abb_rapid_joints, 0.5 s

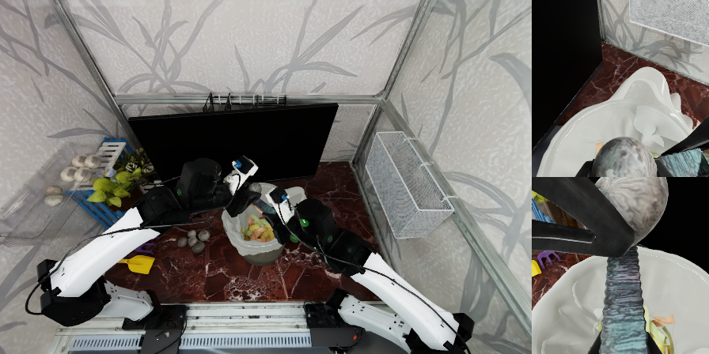R joints 47 52 61 -33 -1 0, 211 -79 337, 63 67 -40, 73 -69 0, 23. L joints -53 82 97 -44 2 1, 248 -32 399, 50 -72 -47, -82 -57 -1, 38. Camera -122 -65 894, 65 -1 -76, -1 -100 0
T_ROB_R: MoveAbsJ [47.0,51.6,60.8,-33.1,-0.5,0.2], vmax, fine, tool0;
T_ROB_R: g_MoveTo 22.9;
T_ROB_L: MoveAbsJ [-52.6,82.4,97.5,-43.8,2.3,1.3], vmax, fine, tool0;
T_ROB_L: g_MoveTo 38.3;

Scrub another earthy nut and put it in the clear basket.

T_ROB_R: g_MoveTo 0.0;
T_ROB_L: MoveAbsJ [-52.3,82.2,97.1,-43.0,2.5,1.5], vmax, fine, tool0;
T_ROB_L: g_MoveTo 0.0;
